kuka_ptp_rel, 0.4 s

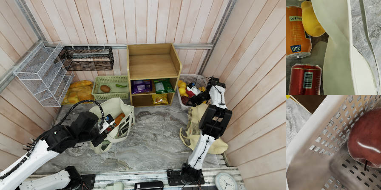R joints -25 123 112 -70 -29 -58, 442 -422 129, 33 39 -86, 60 -79 -12, 79. L joints -46 57 64 -60 -1 10, 185 121 227, 43 -41 -81, -79 -60 -12, 4. Camera -119 -55 879, 64 -3 -77, -4 -100 0

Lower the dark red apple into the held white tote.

R: PTP_REL {A1 -0.42, A2 4.90, A3 4.54, A4 -0.63, A5 0.47, A6 2.52}
L: PTP_REL {A1 -0.39, A2 0.00, A3 0.00, A4 -0.01, A5 -0.23, A6 -0.32}
L: GRIP(0.0)
